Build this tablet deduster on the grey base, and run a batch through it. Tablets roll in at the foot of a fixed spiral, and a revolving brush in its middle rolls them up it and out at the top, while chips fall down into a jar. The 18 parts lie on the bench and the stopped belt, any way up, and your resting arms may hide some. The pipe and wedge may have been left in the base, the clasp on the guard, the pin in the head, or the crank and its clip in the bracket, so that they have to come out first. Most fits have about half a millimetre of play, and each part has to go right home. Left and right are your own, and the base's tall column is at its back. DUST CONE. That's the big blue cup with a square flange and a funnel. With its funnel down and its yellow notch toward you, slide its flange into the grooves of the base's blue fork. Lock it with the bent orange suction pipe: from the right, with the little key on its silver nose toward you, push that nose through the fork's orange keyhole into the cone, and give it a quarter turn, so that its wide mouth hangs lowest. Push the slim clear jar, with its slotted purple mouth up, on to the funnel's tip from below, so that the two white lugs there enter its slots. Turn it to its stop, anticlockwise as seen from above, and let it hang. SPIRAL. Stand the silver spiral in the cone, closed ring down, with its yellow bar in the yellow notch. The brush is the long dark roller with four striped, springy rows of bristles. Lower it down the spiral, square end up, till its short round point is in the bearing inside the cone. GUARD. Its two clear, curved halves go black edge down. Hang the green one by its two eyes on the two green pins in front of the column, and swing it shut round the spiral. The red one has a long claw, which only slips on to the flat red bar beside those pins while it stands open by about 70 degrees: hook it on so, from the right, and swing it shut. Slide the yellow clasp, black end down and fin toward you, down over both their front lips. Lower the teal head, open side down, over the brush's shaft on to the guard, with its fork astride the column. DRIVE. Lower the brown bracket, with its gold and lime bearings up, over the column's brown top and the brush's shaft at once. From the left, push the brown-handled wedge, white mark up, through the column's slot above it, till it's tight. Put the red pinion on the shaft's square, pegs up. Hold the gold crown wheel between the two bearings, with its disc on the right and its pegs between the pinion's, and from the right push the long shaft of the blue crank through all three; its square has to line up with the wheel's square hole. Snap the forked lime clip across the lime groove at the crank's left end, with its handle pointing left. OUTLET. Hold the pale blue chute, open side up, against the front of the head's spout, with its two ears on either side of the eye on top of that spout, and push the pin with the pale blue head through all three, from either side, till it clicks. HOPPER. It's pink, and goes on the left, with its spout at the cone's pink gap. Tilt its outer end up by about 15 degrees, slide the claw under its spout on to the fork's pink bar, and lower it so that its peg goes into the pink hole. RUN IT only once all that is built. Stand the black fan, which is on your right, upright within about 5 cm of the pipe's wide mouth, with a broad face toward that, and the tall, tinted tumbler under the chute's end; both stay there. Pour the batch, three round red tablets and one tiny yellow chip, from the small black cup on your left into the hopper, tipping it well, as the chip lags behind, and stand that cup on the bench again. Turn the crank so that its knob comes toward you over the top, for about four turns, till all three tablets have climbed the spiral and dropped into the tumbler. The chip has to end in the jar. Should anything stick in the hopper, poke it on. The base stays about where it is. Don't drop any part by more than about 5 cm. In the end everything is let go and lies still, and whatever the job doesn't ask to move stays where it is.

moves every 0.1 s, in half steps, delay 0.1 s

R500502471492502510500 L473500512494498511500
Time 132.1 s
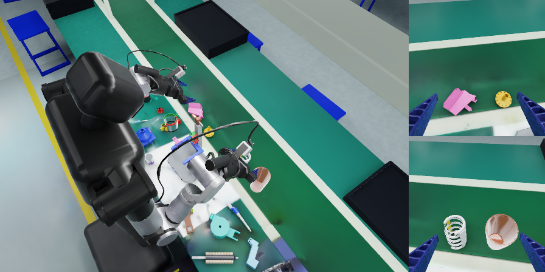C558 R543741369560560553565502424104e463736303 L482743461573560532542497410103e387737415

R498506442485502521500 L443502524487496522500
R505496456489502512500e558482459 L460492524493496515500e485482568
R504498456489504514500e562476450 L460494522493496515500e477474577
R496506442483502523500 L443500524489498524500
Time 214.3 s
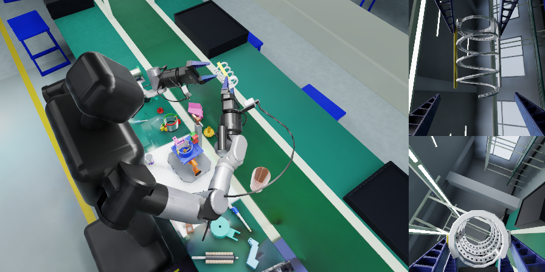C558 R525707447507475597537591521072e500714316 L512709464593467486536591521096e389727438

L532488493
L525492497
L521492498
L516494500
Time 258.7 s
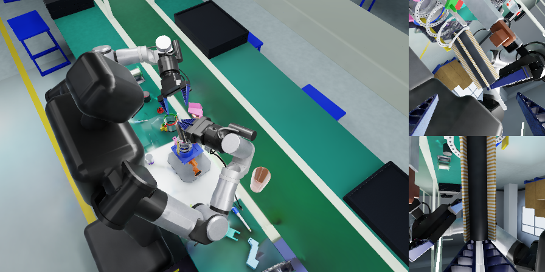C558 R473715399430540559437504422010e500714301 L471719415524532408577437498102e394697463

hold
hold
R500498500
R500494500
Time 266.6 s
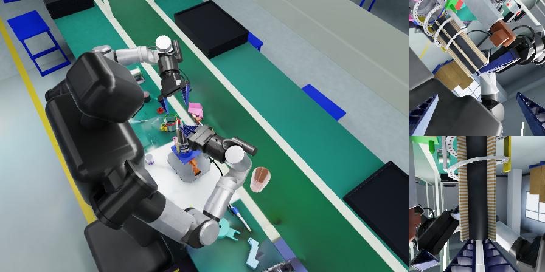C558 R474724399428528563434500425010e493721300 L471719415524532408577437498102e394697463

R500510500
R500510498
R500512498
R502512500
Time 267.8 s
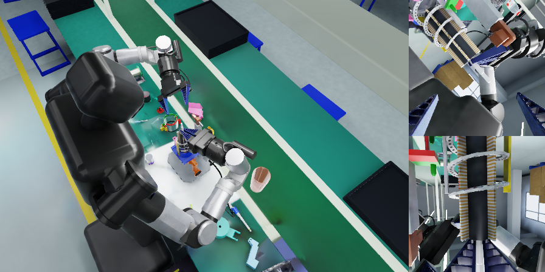C558 R474730399428528563434500425010e491722300 L471719415524532408577437498102e394697463

R500510498
R500510500
R500512500
R500512500
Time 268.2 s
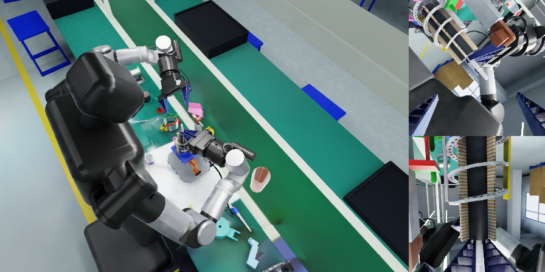C558 R474732398428528563434500425010e491723300 L471719415524532408577437498102e394697463

R500512500
R500512500
R500508500
R500506500
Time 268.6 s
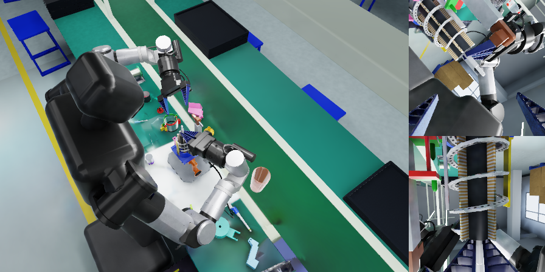C558 R474734399428528563434500425010e490723300 L471719415524532408577437498102e394697463

R500506500
R500508498
R500508498
R500508500
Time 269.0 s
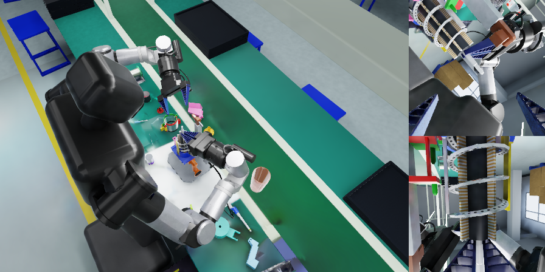C558 R474735398428528563434500425010e490723300 L471719415524532408577437498102e394697463

R500506500
R500506500
R500508500
R498508500
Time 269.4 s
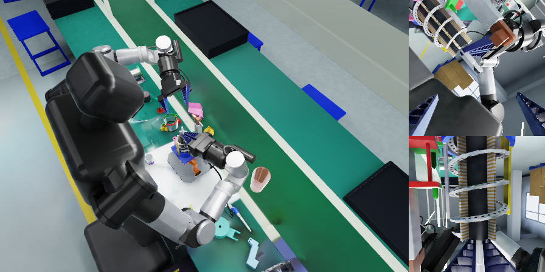C558 R474736399428528563434500425010e490723300 L471719415524532408577437498102e394697463

R498508500
R500506500
R500508500
R500508500
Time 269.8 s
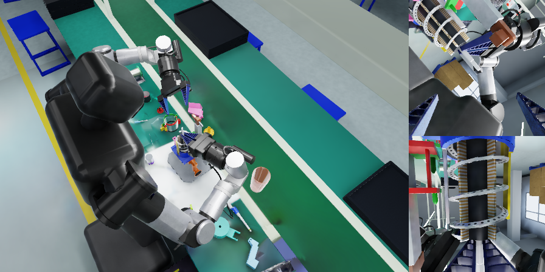C558 R474738399428528563434500424010e490724301 L471719415524532408577437498102e394697463

R500508500
R500506498
R500500500
hold
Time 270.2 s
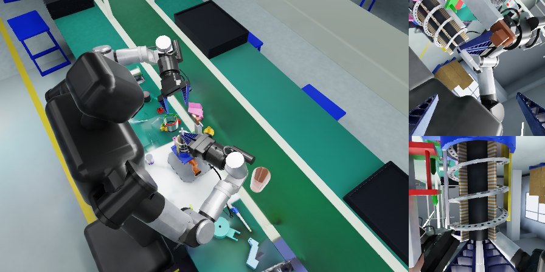C558 R473738399428528563434500425010e490724301 L471719415524532408577437498102e394697463

hold
hold
hold
R500500500500500500514
R500500500500500500512
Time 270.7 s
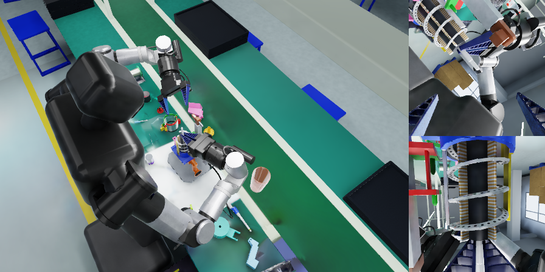C558 R473738399428528563434500424016e490724301 L471719415524532408577437498102e394697463

R500500500500500500510
hold
hold
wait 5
R512496490 L489526512516502501460
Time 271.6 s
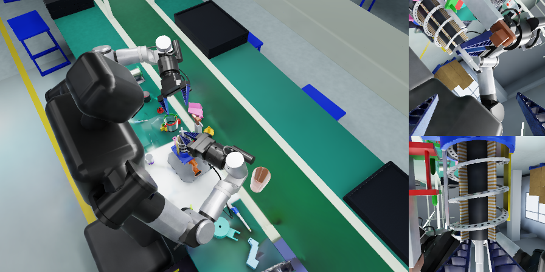C558 R474738398427528563435500424021e490723300 L470720415524534409578437497096e393696464

R523492480 L477550522531506501460
R537488471 L470558524537508500460
R540484466 L470560524537508500462
R546484457503502495540 L471558522535506499474
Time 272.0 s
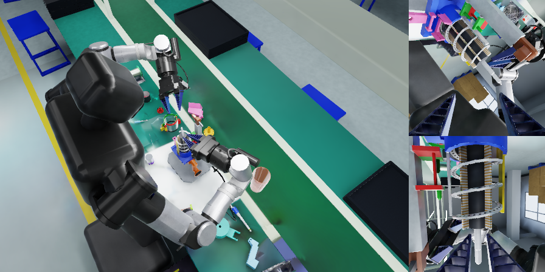C558 R480735392428528563435501424028e492721297 L465732421520557420577440477038e390693465

R546484449506502491540 L471556520533506501489
R530490464505502495540 L479536512520506500500
R527490461508504492540 L481530510518504500500
R532490446511504486537 L481538514522504501500
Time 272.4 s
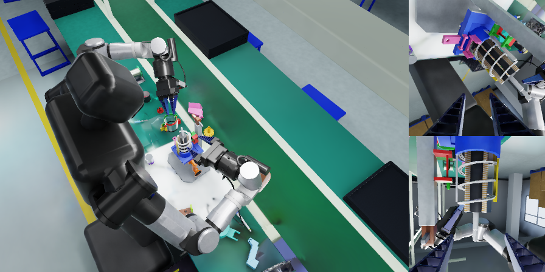C558 R488733383431530566433509426089e493718290 L461740425518570431576446465033e386689466

R538488439512506482521 L479540514524504501500
R534488440512506482507e500474443 L479540514524504501500
R534488438510504484500e500470443 L476540515524506501500
R536492440510504484500 L478540516522506501500
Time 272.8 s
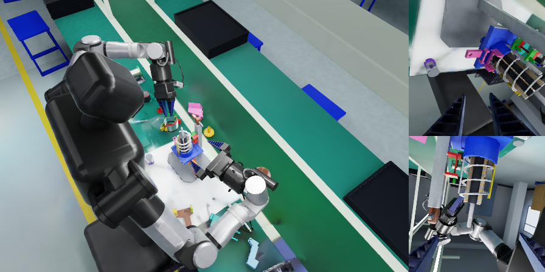C558 R494730372436532570433522429103e492715281 L457748428516580442575453454033e384687467

R535488442512504484500 L479540514522504501500
R536488438512506484500 L477542513524504501500
R536490440510506484500e492470453 L477540513524506501500
R536490438510506484500e494464452 L479540514522506501500
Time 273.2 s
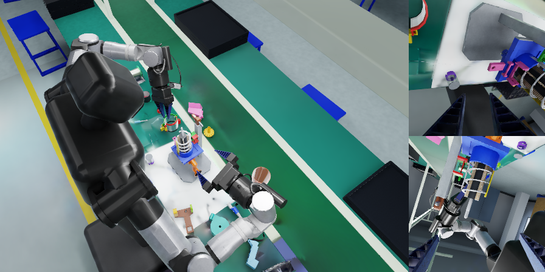C558 R501728360443534575435536434103e491711273 L453756432514589457574462444033e381686467

R538490439510506484500 L479540514522506501500e486508497
R536490438512506484500 L477540513522504501500e487510495
R522494466506504491500 L474546515527506500500
R508498490e503478484 L471556520533508499500
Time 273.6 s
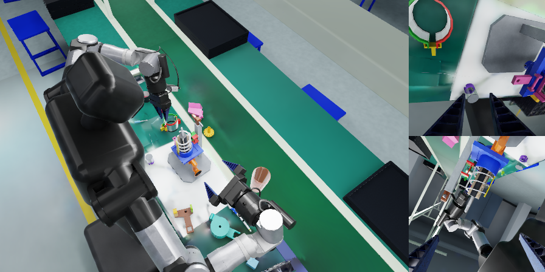C558 R508726349449534579437547439103e490705266 L448767437513597478571476434033e379687466

Re507476485 L468558517534508501500
R498504498 L466558517534508501500
L468556514531508501500
L471550510526506502500
